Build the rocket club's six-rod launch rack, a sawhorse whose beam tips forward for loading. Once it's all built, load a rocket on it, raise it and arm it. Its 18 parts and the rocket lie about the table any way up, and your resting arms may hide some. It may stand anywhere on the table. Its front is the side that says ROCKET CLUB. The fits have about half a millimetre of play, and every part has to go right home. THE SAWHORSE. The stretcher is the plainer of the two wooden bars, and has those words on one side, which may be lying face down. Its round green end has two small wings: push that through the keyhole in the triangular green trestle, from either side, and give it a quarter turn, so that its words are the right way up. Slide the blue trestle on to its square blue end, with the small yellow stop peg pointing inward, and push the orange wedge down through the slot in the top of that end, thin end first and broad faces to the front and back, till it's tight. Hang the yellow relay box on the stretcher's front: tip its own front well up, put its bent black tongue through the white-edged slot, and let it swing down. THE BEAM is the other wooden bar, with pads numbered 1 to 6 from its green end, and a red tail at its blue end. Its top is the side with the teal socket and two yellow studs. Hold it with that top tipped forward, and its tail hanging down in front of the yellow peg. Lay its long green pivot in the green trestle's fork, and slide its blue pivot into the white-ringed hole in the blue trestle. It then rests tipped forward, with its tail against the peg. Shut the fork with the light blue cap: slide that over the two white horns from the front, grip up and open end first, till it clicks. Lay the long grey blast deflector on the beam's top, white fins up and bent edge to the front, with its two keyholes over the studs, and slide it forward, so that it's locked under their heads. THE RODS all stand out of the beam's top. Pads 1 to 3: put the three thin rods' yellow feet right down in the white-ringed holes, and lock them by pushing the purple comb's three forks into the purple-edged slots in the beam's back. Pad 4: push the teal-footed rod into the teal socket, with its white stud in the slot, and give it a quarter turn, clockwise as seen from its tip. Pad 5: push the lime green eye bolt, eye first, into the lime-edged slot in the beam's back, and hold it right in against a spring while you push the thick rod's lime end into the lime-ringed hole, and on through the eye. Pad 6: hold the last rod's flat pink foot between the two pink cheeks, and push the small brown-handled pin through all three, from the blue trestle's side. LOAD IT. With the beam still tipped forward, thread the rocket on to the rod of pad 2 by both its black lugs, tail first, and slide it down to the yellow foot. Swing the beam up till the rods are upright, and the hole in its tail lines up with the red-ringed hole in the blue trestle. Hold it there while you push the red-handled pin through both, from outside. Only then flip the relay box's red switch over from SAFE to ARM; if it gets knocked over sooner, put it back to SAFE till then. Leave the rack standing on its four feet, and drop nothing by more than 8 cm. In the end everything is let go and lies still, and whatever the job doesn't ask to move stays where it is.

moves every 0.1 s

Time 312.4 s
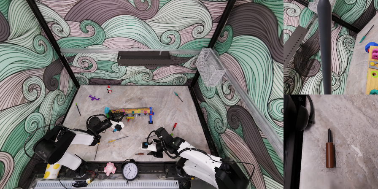C549 R512706311436576499498500600030 L476669359584492554529590467009

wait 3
R492508499
R486515499500498500500
R486515500
R488517502
R489516503502502501500
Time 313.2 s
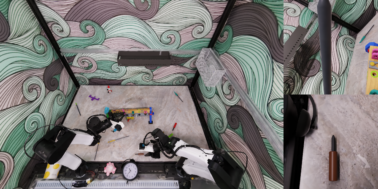C549 R507710311436577496494501600030 L476669359584492554529590467009

R489516502502502501500
R493513502
R495511503502503501500
R495510503502502501500
R496513501
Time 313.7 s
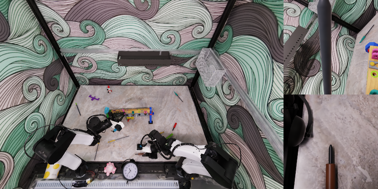C549 R504713311436576497495499600030 L476669359584492554529590467009

R496513500
R496512499
R497512499
R500510500
R501508500
